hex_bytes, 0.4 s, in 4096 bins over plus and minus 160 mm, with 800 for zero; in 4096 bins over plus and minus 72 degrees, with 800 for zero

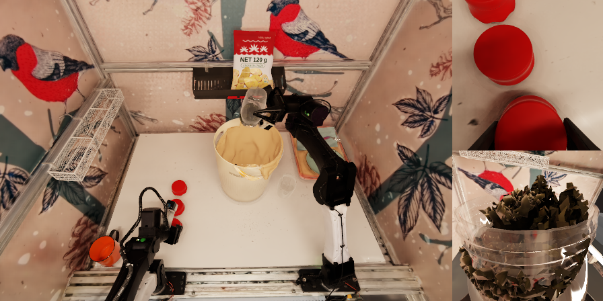R 89 423 539, -97 -14 -19, 17 11 -98, 70. L -220 859 312, 17 82 54, 95 0 -31, 64. Camera 889, 0 77 64, 100 0 0

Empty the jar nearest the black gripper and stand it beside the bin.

8047F8802800800800AF97F28048007FE7F97FFC29
